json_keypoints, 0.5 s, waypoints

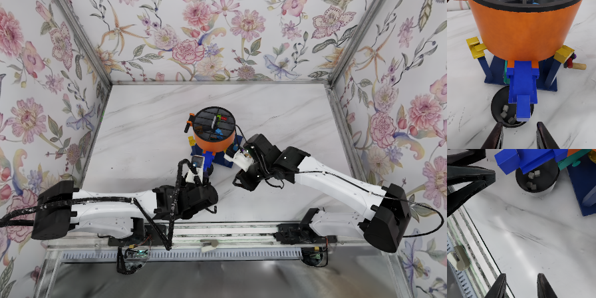R 153 -54 147, 9 53 -84, 78 -56 -28, 29. L 182 74 141, 84 -20 -50, -23 -97 0, 32. Camera -159 4 903, 50 -1 -87, -1 -100 0
{"right": {"points": [142.6, -117.9, 247.6, 133.8, -40.0, 153.5, 172.1, -67.5, 140.0]}, "left": {"points": [80.6, 98.0, 201.0, 175.9, 49.3, 140.9, 187.7, 99.5, 141.1]}}

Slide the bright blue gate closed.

{"right": {"points": [142.5, -117.9, 247.7, 133.5, -39.7, 153.6, 172.6, -67.9, 139.8]}, "left": {"points": [102.4, 89.2, 187.0, 197.4, 40.0, 126.9, 209.6, 90.5, 127.1]}}
